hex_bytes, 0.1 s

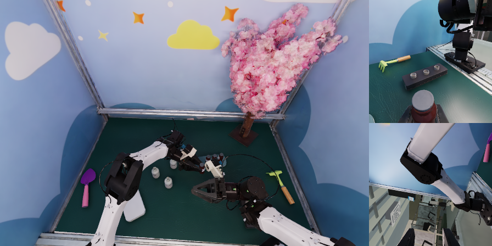R 38 580 228, -99 -12 -1, -12 98 14, 32. L 74 702 379, 88 7 -48, -48 0 -88, 25. Camera 860, 0 73 68, 100 0 0

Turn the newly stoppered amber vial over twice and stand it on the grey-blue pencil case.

800800800800800800A55800800800800800800FFA
